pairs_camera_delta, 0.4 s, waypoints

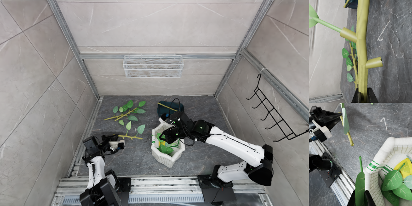R 42 192 703, -68 37 64, 63 -15 76, 10. L -253 221 836, 42 -33 84, 10 94 32, 9. Camera 902, 1 -65 -76

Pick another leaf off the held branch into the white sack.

R: position x=+44 y=+19 z=+28 rotation rx=+5.2 ry=+6.8 rz=-13.6 grip=-10 | L: position x=+2 y=+11 z=+6 rotation rx=+0.0 ry=-2.0 rz=+3.1 grip=-9
